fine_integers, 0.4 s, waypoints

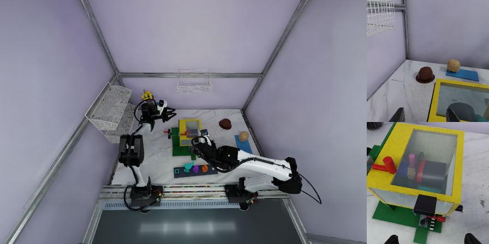R 214 -37 258, 78 18 -59, 23 -97 1, 56. L 441 131 293, 23 -97 0, -97 -23 3, 37. Camera -126 80 892, 62 -2 -78, -2 -100 1
21408,-3712,25751,-27053,-3224,-13657,5634,44075,13068,29256,13863,-10647,13527,3737

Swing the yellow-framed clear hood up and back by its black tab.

23531,-1963,21629,-25782,-421,-17665,5584,44077,13069,29271,13855,-10653,13537,3828
